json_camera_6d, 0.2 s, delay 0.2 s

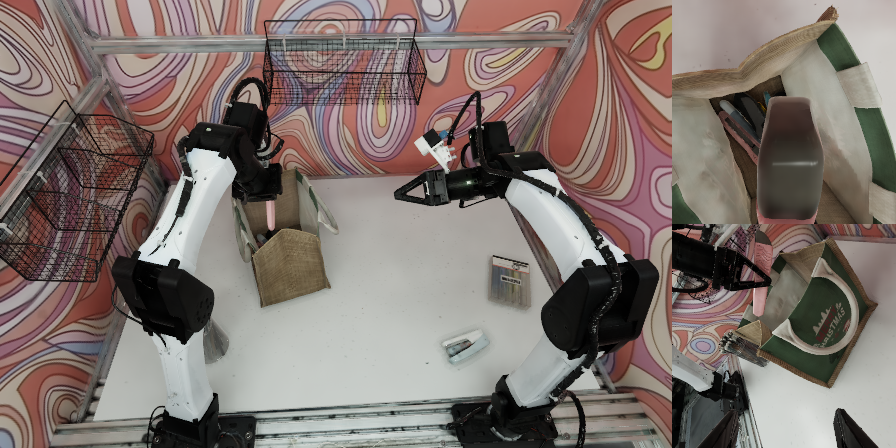R 138 -61 711, -92 14 36, 36 -8 93, 60. L -146 -64 775, 16 27 95, 99 -9 -14, 11. Camera 827, 0 -62 -78
{"right": {"position": [0.138, -0.061, 0.711], "rotation": [-0.161, -0.987, -0.022, 0.355, -0.079, 0.931], "gripper": 0.060}, "left": {"position": [-0.146, -0.064, 0.775], "rotation": [-0.048, -0.960, 0.275, 0.987, -0.089, -0.136], "gripper": 0.011}}

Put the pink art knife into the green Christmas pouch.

{"right": {"position": [0.138, -0.061, 0.710], "rotation": [-0.161, -0.987, -0.022, 0.355, -0.079, 0.931], "gripper": 0.060}, "left": {"position": [-0.135, -0.035, 0.827], "rotation": [0.035, -0.941, 0.337, 0.993, -0.004, -0.115], "gripper": 0.000}}
